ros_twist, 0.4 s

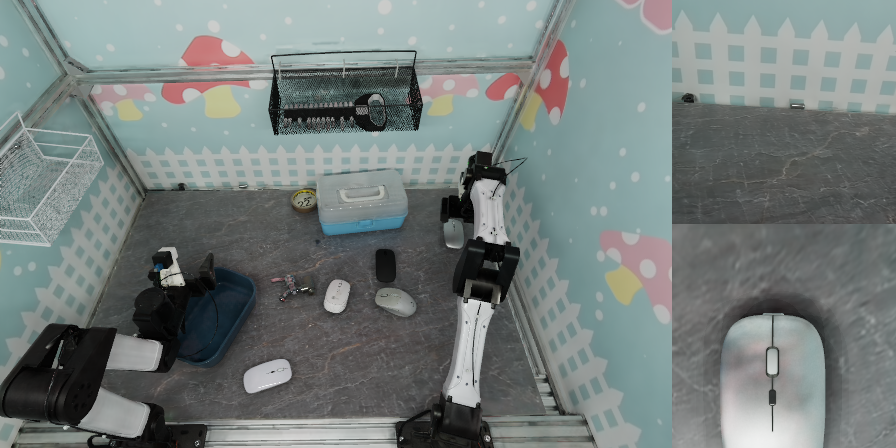R 540 -442 76, 27 -6 -96, -16 -99 2, 84. L 373 279 143, 100 -4 -5, -3 -100 7, 93. Camera -120 -81 888, 63 0 -78, -1 -100 -1

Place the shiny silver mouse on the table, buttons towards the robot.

right_twist: {linear: {x: 0.001, y: -0.001, z: 0.005}, angular: {x: 0.00, y: -0.02, z: 0.00}}
right_gripper: {position: 0.083}
left_twist: {linear: {x: 0.000, y: 0.000, z: 0.000}, angular: {x: 0.00, y: 0.00, z: 0.00}}
left_gripper: {position: 0.093}
